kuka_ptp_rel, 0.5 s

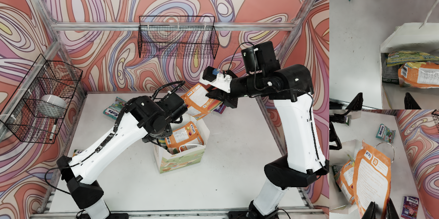R joints 25 102 146 -90 -24 -50, 308 -94 439, 42 63 -65, 91 -25 34, 11. L joints -51 97 114 -93 -22 -64, 251 89 296, 43 5 -90, 25 -97 6, 49. Camera -124 60 880, 64 -1 -77, -2 -100 0

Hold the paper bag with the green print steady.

R: PTP_REL {A1 1.81, A2 1.70, A3 2.32, A4 -1.01, A5 0.83, A6 -0.14}
R: GRIP(8.7)
L: GRIP(50.3)
